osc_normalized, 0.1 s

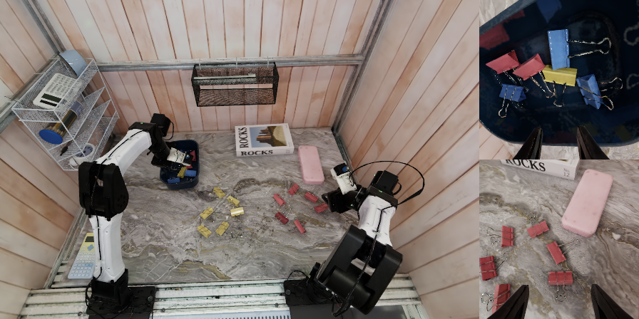R 280 -403 135, 66 25 -71, 34 -94 -2, 62. L 480 205 98, 24 -6 -97, -94 25 -25, 33. Camera -142 -72 857, 64 -1 -77, -4 -100 -2

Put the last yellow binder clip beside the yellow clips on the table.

[0.000, 0.000, 0.000, 0.000, 0.000, 0.000, -0.40, 0.041, -0.010, -0.067, 0.014, 0.042, -0.029, 0.25]
